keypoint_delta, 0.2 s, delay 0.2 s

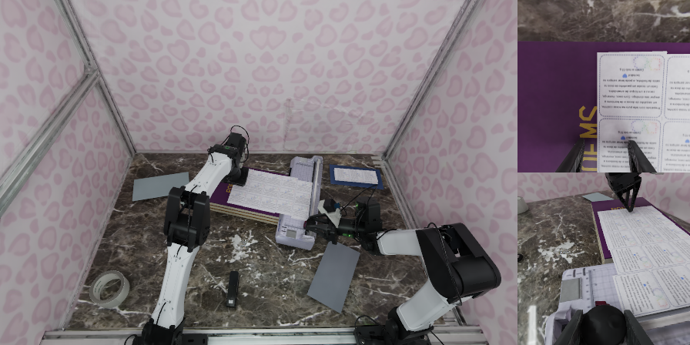R 202 786 454, -87 36 34, 38 3 93, 38. L -61 812 642, 8 94 34, 97 0 -23, 42. Camera 889, 2 76 65, 100 -3 0

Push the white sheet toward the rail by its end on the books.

R500503501502500508498498497 L499522494496507480487505482
